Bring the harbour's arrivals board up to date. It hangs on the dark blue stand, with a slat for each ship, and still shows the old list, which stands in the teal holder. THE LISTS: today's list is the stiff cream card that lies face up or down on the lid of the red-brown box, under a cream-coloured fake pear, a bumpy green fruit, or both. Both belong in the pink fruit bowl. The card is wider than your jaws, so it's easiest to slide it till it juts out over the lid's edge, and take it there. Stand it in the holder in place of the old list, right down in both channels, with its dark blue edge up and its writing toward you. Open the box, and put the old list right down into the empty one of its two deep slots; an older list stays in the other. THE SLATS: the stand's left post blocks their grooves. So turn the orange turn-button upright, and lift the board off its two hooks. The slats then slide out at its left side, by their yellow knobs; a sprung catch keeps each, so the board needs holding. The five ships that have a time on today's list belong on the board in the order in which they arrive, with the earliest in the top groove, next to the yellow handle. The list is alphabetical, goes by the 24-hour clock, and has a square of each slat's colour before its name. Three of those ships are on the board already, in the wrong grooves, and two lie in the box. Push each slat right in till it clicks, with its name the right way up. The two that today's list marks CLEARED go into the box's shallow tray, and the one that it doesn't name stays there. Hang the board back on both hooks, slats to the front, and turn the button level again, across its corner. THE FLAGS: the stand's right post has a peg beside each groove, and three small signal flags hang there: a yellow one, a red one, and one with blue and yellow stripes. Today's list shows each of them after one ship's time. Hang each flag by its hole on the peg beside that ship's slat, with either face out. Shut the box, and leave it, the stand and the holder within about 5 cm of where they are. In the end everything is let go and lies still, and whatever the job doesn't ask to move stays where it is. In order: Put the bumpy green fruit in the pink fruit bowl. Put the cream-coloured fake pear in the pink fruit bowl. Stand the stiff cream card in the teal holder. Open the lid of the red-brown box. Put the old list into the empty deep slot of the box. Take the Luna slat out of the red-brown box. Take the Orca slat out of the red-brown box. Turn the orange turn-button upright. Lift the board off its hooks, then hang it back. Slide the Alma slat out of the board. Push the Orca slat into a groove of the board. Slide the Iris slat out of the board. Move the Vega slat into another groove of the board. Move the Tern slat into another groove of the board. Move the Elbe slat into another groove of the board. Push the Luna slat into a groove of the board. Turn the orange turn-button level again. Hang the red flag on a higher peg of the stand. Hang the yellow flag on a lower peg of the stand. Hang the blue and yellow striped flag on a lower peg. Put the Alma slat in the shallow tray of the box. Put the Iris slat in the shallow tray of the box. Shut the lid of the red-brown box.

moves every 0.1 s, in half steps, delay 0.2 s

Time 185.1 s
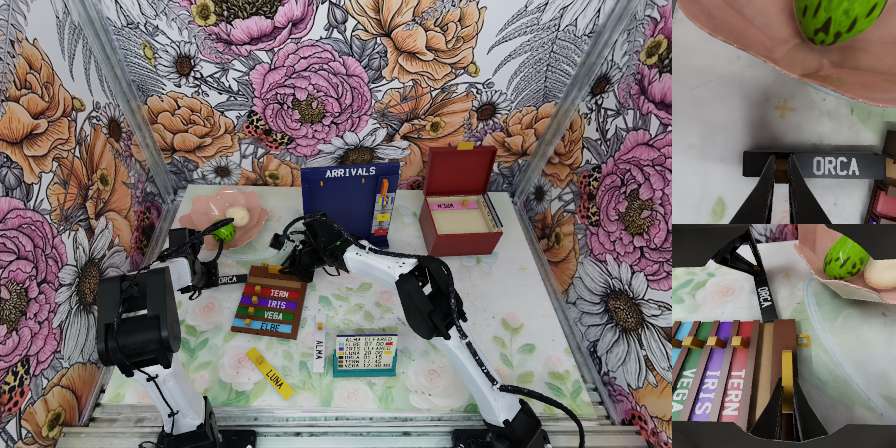C550 R469717393423563510513501599010 L416721385494588548599500512011

R502504499 L514496501499520498490
R502504499 L515494505499520498490
R502504499 L518496509499522498490
R502504499 L519498510497522497490
